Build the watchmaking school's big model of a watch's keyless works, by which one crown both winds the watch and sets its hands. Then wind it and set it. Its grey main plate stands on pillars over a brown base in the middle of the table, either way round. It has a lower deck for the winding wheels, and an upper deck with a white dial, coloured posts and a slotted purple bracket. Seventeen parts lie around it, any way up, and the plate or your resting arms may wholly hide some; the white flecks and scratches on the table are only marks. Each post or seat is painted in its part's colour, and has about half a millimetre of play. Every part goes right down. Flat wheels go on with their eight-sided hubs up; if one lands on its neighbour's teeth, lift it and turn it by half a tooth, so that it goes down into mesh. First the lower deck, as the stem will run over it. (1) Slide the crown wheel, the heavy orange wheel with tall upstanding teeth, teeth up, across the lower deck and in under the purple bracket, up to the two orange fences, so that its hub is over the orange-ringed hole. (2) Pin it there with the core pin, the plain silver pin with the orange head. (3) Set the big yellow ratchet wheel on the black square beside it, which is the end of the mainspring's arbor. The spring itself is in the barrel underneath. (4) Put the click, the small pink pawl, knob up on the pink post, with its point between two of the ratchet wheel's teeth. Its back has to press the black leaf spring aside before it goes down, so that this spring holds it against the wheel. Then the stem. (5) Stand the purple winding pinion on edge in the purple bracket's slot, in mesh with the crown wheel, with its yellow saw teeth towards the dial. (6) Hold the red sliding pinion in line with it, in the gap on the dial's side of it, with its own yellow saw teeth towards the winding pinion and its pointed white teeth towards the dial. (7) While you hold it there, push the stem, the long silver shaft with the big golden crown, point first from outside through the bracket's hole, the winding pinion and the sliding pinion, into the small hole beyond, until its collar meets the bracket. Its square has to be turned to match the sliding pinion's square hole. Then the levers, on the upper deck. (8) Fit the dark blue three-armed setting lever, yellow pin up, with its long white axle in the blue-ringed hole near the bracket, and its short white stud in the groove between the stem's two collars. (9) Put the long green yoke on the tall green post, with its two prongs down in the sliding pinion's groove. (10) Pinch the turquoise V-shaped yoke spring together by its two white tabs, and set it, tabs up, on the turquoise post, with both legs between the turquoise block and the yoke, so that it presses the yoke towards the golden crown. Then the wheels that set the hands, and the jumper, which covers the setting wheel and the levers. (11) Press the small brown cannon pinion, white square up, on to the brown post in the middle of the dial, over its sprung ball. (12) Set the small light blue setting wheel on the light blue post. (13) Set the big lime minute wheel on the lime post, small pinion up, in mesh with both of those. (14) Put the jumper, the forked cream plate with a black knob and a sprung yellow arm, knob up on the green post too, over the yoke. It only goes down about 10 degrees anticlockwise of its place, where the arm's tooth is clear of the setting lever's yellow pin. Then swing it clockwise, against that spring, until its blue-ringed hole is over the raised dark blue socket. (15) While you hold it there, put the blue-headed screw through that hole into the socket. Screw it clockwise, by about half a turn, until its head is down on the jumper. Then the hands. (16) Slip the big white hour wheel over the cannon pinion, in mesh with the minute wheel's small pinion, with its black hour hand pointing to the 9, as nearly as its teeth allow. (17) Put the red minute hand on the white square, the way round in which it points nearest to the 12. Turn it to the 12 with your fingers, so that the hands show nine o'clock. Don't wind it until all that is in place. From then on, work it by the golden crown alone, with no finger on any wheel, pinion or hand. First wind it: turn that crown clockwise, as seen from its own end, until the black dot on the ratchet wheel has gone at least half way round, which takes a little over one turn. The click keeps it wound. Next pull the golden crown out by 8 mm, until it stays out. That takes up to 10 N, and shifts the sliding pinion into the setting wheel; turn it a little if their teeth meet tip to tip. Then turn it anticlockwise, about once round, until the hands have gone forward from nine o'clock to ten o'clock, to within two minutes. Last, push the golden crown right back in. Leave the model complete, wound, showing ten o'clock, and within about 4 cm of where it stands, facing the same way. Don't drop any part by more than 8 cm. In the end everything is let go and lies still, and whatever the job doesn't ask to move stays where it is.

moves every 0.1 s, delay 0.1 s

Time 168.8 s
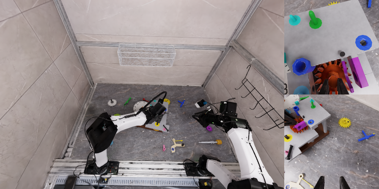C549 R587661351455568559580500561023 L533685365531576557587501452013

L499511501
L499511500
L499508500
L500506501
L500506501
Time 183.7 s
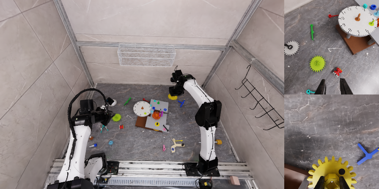C549 R568677407496595532599499516022 L460661350547567557577500437021

R487464453502490502490
R486479461500492502490
R483488463501492502490
R482491465502492502490
R486493469502494502490
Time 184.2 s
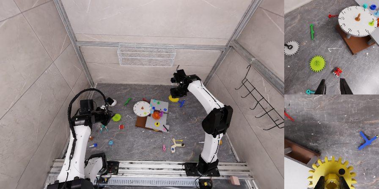C549 R564671391494595529597499524022 L460661350547567557577500437021

R482486470504494503490
R481484470506494504490
R485487474504495503490
R484488471504495503490
R484489469504495503490
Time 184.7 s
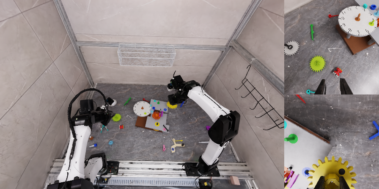C549 R558669380491595530595499532022 L460661350547567557577500437021

R488493472503496502490
R485490469504496503490
R484490468504496503490
R488492473503497503490
R486491471503496503490
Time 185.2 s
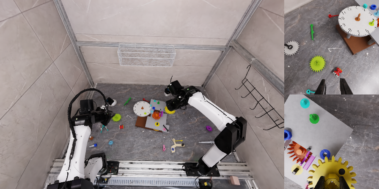C549 R551669366487595529592501539022 L460661350547567557577500437021

R487492468503497502490
R490494472503497502490
R487493469503496502490
R488494467503497502490
R491495474503498502490
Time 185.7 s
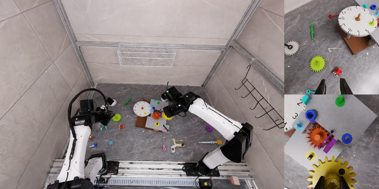C549 R546669355486595529590500544022 L460661350547567557577500437021

R487496470502497502490
R486497469502497502490
R491498476
R485506486502497502490
R481513500502497502490
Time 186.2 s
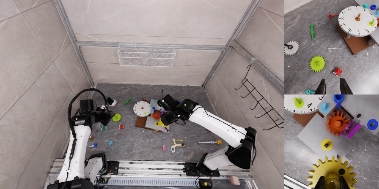C549 R539670344483595528587501550022 L460661350547567557577500437021

R481519511502497501490
R482521518502497501490
R486519520502497501490
R489513518503496502490
R493511513502496502490
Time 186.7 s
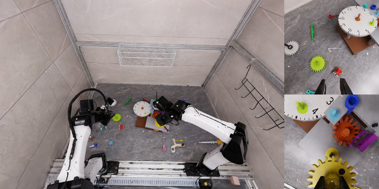C549 R534676349483595528586500551022 L460661350547567557577500437021

R494511508502497502490
R496512504501497501490
R496512503500497501490
R496511503500497501490
R496511503500497502490
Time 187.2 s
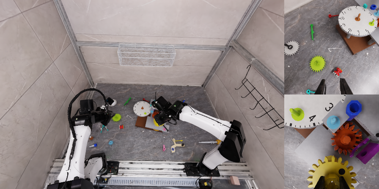C549 R533680352483594529585500552022 L460661350547567557577500437021

R497511503
R498509502
R498506501
R498504501
R498503500
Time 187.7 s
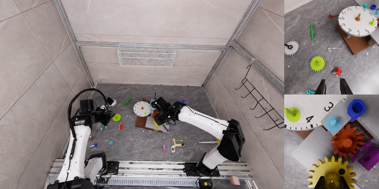C549 R533682352482594529585500553022 L460661350547567557577500437021

R499503500
R499503500
R499502500
hold
hold
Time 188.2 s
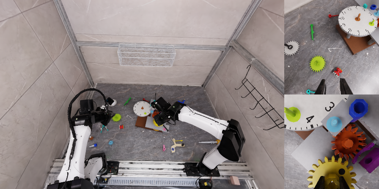C549 R532683353481594529584501554022 L460661350547567557577500437021

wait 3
R500500499
R499501499501501499490
R499502499
R499503500500501499490
R499504501
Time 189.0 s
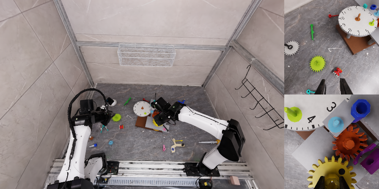C549 R532683352481594528584501554022 L460661350547567557577500437021

R499505501499501498490
R499506500
R499505500
R499502500
hold
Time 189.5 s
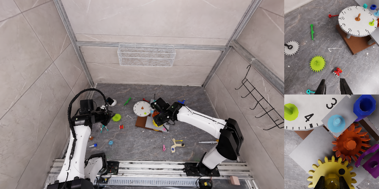C549 R532685353482594527584501554022 L460661350547567557577500437021

hold
hold
hold
hold
hold
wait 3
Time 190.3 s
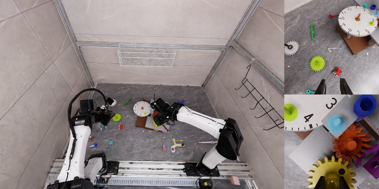C549 R532685353482595528584500553022 L460661350547567557577500437021

hold
R501502501499500499490
R501503501
R501504501499501499490
R501503501
R500503501499501499490
R500504501
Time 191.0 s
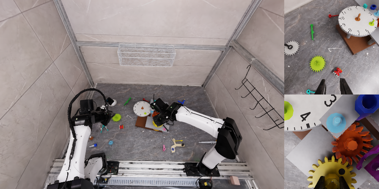C549 R532687353484595527585499553022 L460661350547567557577500437021

R500503501
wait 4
R502503501501500501490
R502506501503500503490
R502508501504500504490
R502506501504500503490
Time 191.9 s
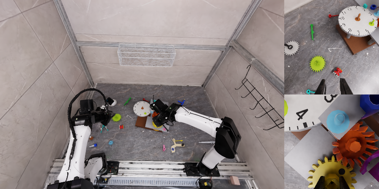C549 R532691353483595527585500553022 L460661350547567557577500437021

R502502500503500503490
R501503500
R501502500
R501502501
R501502501
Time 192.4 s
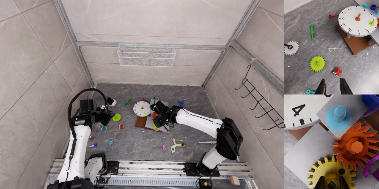C549 R532691353482594529585501553022 L460661350547567557577500437021

R501502500
R501502500
R501502500
R501502500
R501502500
R501502500
R501502500
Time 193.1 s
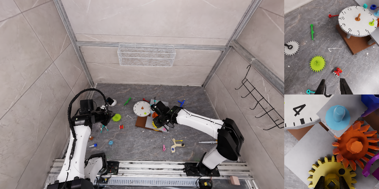C549 R532691352481594530585501553022 L460661350547567557577500437021

R501502500
R501502500
R501502500
R501502500500500499514 L513505494499504501500
R501502500500500499511 L526510488499507503500
R501502500500500499507 L537515482498510504500
L527515486498507503500
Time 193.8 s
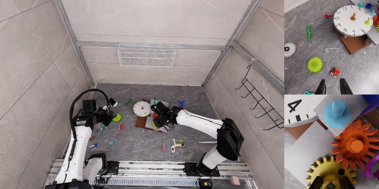C549 R532692352481594530585500553033 L467662347550569553572502430021

R499495501 L523516489498505504519
R499492500 L525518490498505504519
R499490500 L535520486498508505510
R499490500 L524515491499504503500
R499481501 L522514494500503504500
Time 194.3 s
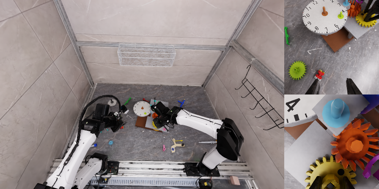C549 R533692352482594529585500553033 L479668340553574542560502420040

R499472501 L525515493500503504500
R498464501 L535518488500507504500
R499471500 L524515493499504503500
R515475498503499502500 L523515495500503503500
R531477496505498504500 L527515495500503504500
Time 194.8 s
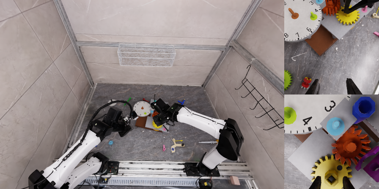C549 R532685353482594530585500553033 L489672335552577536553504415040

R542474496508498506500 L536518489500507504500
R531476497507497506500 L526516493500504503500
R525477499508495507500 L525515495500503503500
R525481499508494508500 L529515493500504503500
R533481496509493508500 L537517488500508503500
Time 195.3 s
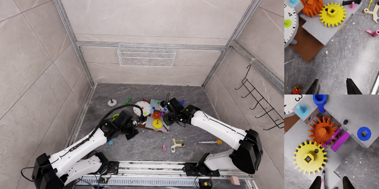C549 R550679352478590538586499552032 L502679328551582526540504408040

R524480498508495507500 L528510493501505501500
R520478499509493508500 L529507495502504500500
R522480498509492508500 L534506494502505501500
R531481496509492508500 L542509489501508502500
R522481497508493507500 L534503494502506500500
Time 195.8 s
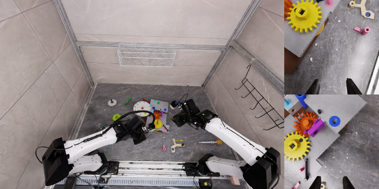C549 R564674352472584546586500552032 L512686323548586518530504405040

R517480496509491507500 L533502495502505499500
R519483495508490507500 L536503493502506499500
R527482494509491508500 L544507488501509500500
R517483495508492506500 L534505492501507500500
R509485492507489506500 L533504492501506500500
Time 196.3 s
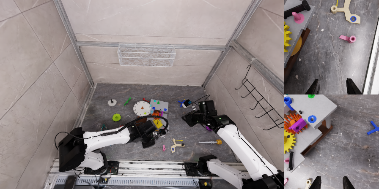C549 R578668353468577556586499551032 L525690318546588512518503402040

R505488491505488506500 L534504491501507500500
R511489492505491506500 L538506487500509500500
R508488492505492506500 L533507488500508501500
R502488492505491505500 L526508490500506500500
R500489492504491505500 L521507491500505499500
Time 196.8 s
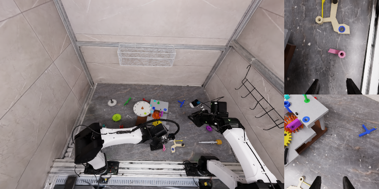C549 R584665353463573558584499555032 L536693315544590507510503401040

R499490493504492505500 L517507492500505499500
R498489494504493505500 L516506493500505499500
R496489494504493504500 L516504493500504499500
R495489494503493504500 L516503493501505498500
R496488495503494504500 L514503492500505499500
